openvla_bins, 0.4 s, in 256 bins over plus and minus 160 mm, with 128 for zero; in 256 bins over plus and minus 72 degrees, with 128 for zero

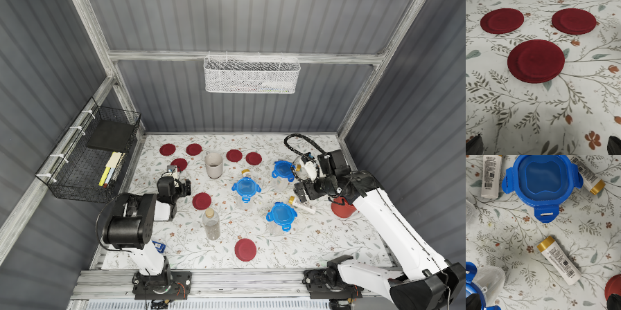R 274 115 777, -16 16 97, 92 -33 21, 95. L -259 124 984, -5 -35 93, 100 -3 4, 96. Camera 893, 1 -63 -78

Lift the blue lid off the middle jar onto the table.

76 150 108 109 110 90 254 128 128 128 128 128 128 255
